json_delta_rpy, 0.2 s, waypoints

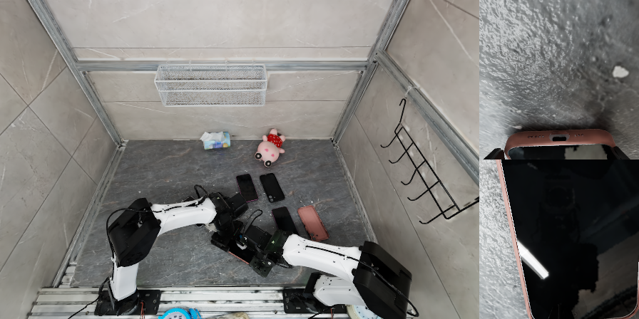R 116 -135 25, 10 13 -99, 79 -61 0, 0. L 193 -29 25, -13 -18 -98, 84 -54 -2, 72. Camera -117 -57 888, 64 -1 -77, -1 -100 0

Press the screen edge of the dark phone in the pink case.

{"right": {"position": {"x": -11.6, "y": -23.0, "z": -13.6}, "rotation": {"roll": -5.5, "pitch": 2.7, "yaw": -0.6}}, "left": {"position": {"x": 1.3, "y": -2.0, "z": 8.0}, "rotation": {"roll": 0.3, "pitch": 0.3, "yaw": -0.2}, "grip": 0.78}}
